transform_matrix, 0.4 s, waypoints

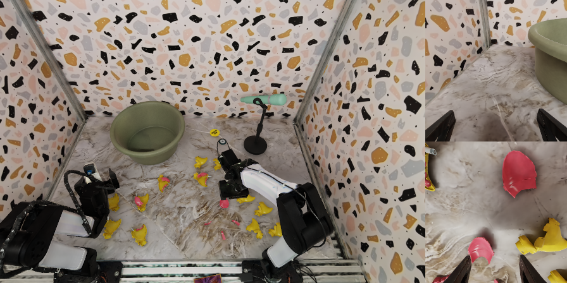R 259 -176 54, 16 6 -99, 14 -99 -4, 54. L 322 350 101, 89 40 -21, 40 -92 -6, 92. Camera -161 -72 876, 65 -4 -76, -2 -100 3
right matrix: 0.978 0.140 0.155 0.259 0.131 -0.989 0.064 -0.176 0.163 -0.042 -0.986 0.054; gripper: 0.054
left matrix: 0.217 0.399 0.891 0.322 0.035 -0.915 0.402 0.350 0.976 -0.056 -0.212 0.101; gripper: 0.092

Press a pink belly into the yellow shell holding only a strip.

right matrix: 0.993 0.114 -0.018 0.232 0.114 -0.993 -0.005 -0.173 -0.018 0.003 -1.000 0.050
